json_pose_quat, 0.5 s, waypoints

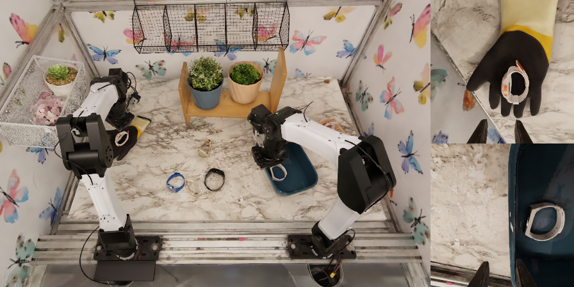R 243 -146 107, 0 3 -100, 26 -97 -3, 24. L 410 387 122, 12 34 -93, -45 -82 -35, 25. Camera -178 9 883, 55 2 -83, 0 -100 -2
{"right": {"position": [0.243, -0.146, 0.107], "rotation": [0.016, -0.991, -0.129, 0.000], "gripper": 0.024}, "left": {"position": [0.410, 0.387, 0.122], "rotation": [0.181, -0.954, 0.240, -0.017], "gripper": 0.025}}

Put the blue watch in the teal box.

{"right": {"position": [0.227, 0.003, 0.106], "rotation": [0.054, -0.960, -0.271, -0.037], "gripper": 0.030}, "left": {"position": [0.409, 0.387, 0.122], "rotation": [0.180, -0.954, 0.240, -0.016], "gripper": 0.026}}
